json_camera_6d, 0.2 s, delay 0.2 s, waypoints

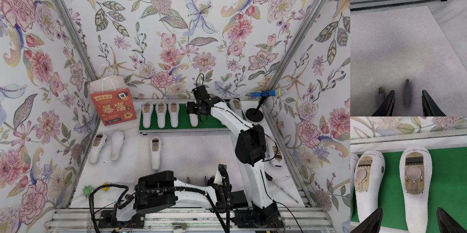R 113 -38 994, -19 7 98, 98 8 18, 75. L 204 301 814, 18 -19 97, 98 15 -15, 37. Camera 875, -1 -64 -76
{"right": {"position": [0.113, -0.038, 0.994], "rotation": [0.061, -0.995, 0.080, 0.980, 0.075, 0.183], "gripper": 0.075}, "left": {"position": [0.204, 0.301, 0.814], "rotation": [0.112, -0.971, -0.212, 0.977, 0.146, -0.154], "gripper": 0.037}}

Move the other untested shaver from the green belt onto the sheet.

{"right": {"position": [0.112, -0.038, 0.994], "rotation": [0.051, -0.996, 0.068, 0.980, 0.063, 0.187], "gripper": 0.076}, "left": {"position": [0.204, 0.306, 0.820], "rotation": [0.119, -0.964, -0.238, 0.980, 0.153, -0.131], "gripper": 0.036}}
